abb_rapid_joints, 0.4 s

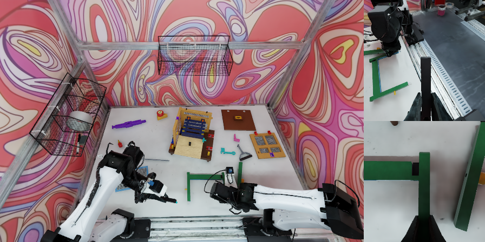R joints 70 69 32 -43 27 68, 143 -144 58, 48 -1 -88, -2 -100 0, 14. L joints -18 60 54 -92 58 102, 66 129 235, -33 -79 -52, -92 40 -3, 12. Camera -119 63 905, 63 -1 -77, -2 -100 -1
T_ROB_R: MoveAbsJ [69.6,69.4,32.5,-43.1,27.2,67.5], vmax, fine, tool0;
T_ROB_R: g_MoveTo 13.5;
T_ROB_L: MoveAbsJ [-18.4,60.2,54.3,-92.4,58.0,101.8], vmax, fine, tool0;
T_ROB_L: g_MoveTo 11.7;

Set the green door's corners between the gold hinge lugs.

T_ROB_R: MoveAbsJ [69.7,69.2,34.0,-45.2,27.3,67.6], vmax, fine, tool0;
T_ROB_R: g_MoveTo 0.0;
T_ROB_L: MoveAbsJ [-18.4,60.5,54.6,-96.0,57.8,102.4], vmax, fine, tool0;
T_ROB_L: g_MoveTo 0.0;
